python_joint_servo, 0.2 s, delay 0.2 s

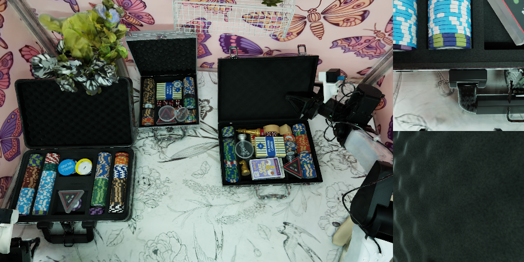R joints -12 144 104 16 -60 -7, 619 -286 101, 62 76 -20, 71 -65 -26, 95. L joints 72 45 31 -64 24 63, 111 410 94, 47 5 -88, 10 -99 0, 45. Camera 141 -17 775, 42 5 -91, 10 -100 -1
right.servo_j([-0.201, 2.517, 1.813, 0.272, -1.052, -0.129])
right.gripper.move(0.095)
left.servo_j([1.251, 0.780, 0.549, -1.115, 0.426, 1.105])
left.gripper.move(0.045)

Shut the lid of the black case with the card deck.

right.servo_j([-0.214, 2.413, 1.771, 0.248, -1.083, -0.168])
left.gripper.move(0.044)
